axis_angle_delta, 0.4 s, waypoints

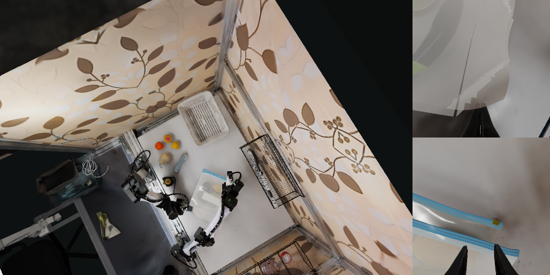R 481 -69 93, 24 16 -96, 87 -46 14, 32. L 140 -79 27, 44 -57 -69, -61 -76 24, 0. Camera 421 165 1404, 5 9 -99, 87 -49 0

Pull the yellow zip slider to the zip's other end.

right position: 1.3 -1.9 1.1; rotation: 0.31 0.13 -0.94 24.5; gripper: 3.3
left position: 0.3 -0.4 -1.9; rotation: -0.87 -0.42 0.25 2.0
